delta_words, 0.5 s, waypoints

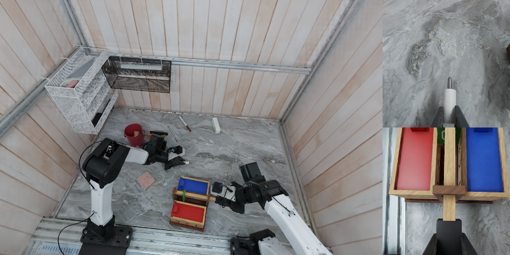R 136 746 240, -59 80 10, 18 1 98, 23. L -29 839 464, 88 48 3, 2 2 -100, 13. Camera 880, 1 77 64, 100 -2 0

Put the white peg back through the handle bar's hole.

R left 14 away 4 tipaway 0 close 11 L close 13
